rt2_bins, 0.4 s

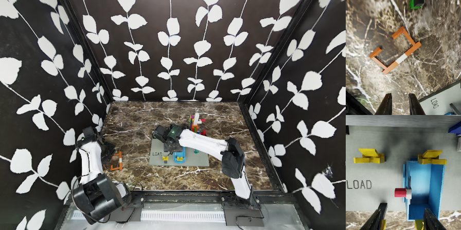R 249 53 119, 27 -1 -96, 0 -100 1, 51. L 193 394 129, 22 -5 -97, 91 -35 22, 21. Camera -124 59 883, 63 0 -77, 1 -100 1

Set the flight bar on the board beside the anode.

0 128 128 128 128 128 128 113 115 143 108 109 153 185 198
